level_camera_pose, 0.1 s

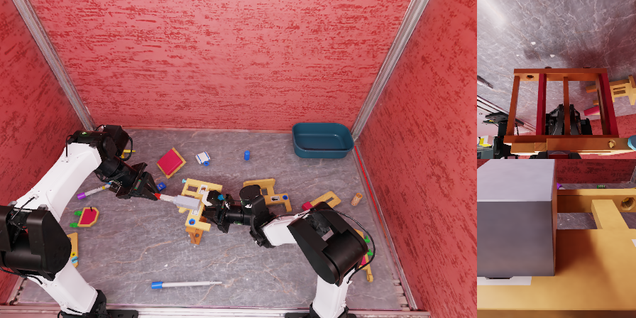R -95 762 411, -94 25 24, 23 -9 97, 8. L -228 687 420, 58 81 -6, 22 -9 97, 12. Camera 872, 2 78 63, 100 -2 0
R476691353406525524523491597008 L443672355558581494522491597012

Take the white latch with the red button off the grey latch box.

R476691353406526524523491597000 L441673356559581493523492597003
